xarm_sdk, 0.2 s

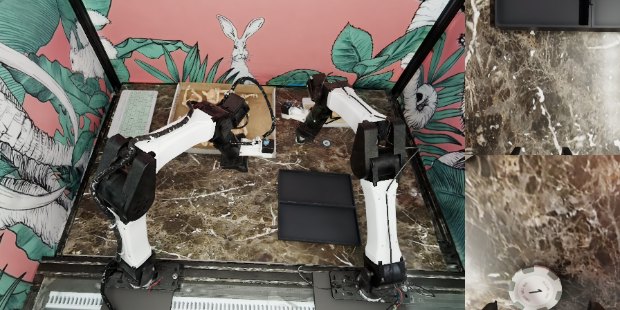R 486 -173 32, 10 15 -98, 87 -50 1, 58. L 298 37 119, -3 -41 -91, -100 3 1, 27. Camera -119 46 831, 54 3 -84, 5 -100 -1
right.set_servo_cartesian([486.2, -172.9, 31.7, 179.4, -10.4, 60.2])
right.set_gripper_position(539)
left.set_servo_cartesian([298.3, 36.9, 119.5, 179.1, -24.5, -91.5])
left.set_gripper_position(249)

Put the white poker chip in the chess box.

right.set_servo_cartesian([487.0, -169.7, 13.7, 180.1, -9.8, 60.5])
right.set_gripper_position(543)
left.set_gripper_position(255)
